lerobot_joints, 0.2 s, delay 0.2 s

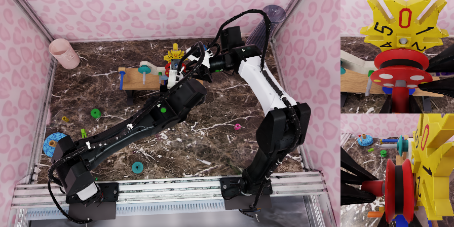R joints 11 110 97 -49 -61 -60, 403 -76 234, 4 91 -42, 100 -4 0, 24. L joints -57 105 92 -30 -46 -34, 363 -36 243, 87 -4 -50, -4 -100 1, 19. Camera 5 -2 879, 34 -1 -94, -4 -100 0
{"right_j1.pos": 11.0, "right_j2.pos": 110.2, "right_j3.pos": 97.3, "right_j4.pos": -48.7, "right_j5.pos": -60.7, "right_j6.pos": -59.7, "right_grip.pos": 26, "left_j1.pos": -56.7, "left_j2.pos": 105.1, "left_j3.pos": 92.4, "left_j4.pos": -30.1, "left_j5.pos": -46.1, "left_j6.pos": -34.0, "left_grip.pos": 20}

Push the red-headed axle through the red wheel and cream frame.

{"right_j1.pos": 11.0, "right_j2.pos": 110.2, "right_j3.pos": 97.1, "right_j4.pos": -48.6, "right_j5.pos": -60.8, "right_j6.pos": -59.7, "right_grip.pos": 39, "left_j1.pos": -56.6, "left_j2.pos": 105.3, "left_j3.pos": 92.4, "left_j4.pos": -29.9, "left_j5.pos": -46.2, "left_j6.pos": -34.0, "left_grip.pos": 4}
